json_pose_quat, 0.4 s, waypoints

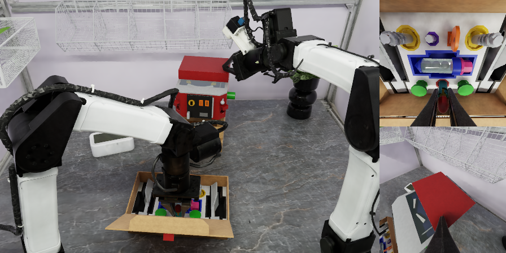R 453 -111 291, 64 61 -47, 69 -72 0, 0. L 158 30 60, 0 -1 -100, -13 -99 1, 17. Camera -357 22 678, 81 -3 -58, -4 -100 0
{"right": {"position": [0.453, -0.111, 0.291], "rotation": [0.191, -0.794, -0.321, -0.480], "gripper": 0.000}, "left": {"position": [0.158, 0.030, 0.060], "rotation": [0.003, 0.998, -0.066, 0.001], "gripper": 0.017}}

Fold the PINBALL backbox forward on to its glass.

{"right": {"rotation": [0.192, -0.794, -0.321, -0.480]}, "left": {"position": [0.157, 0.031, 0.048], "gripper": 0.001}}
